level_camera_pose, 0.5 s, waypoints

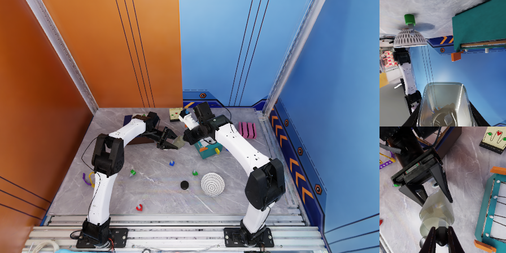R -15 665 503, -53 78 32, 70 19 69, 15. L -63 737 520, 93 23 -29, 32 -10 94, 45. Camera 879, 0 76 65, 100 0 0
R496666376447578532570519569015 L484684380593523471532490594045

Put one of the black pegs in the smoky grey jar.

R494666376444576533568520570000 L481686382593526473530492595034
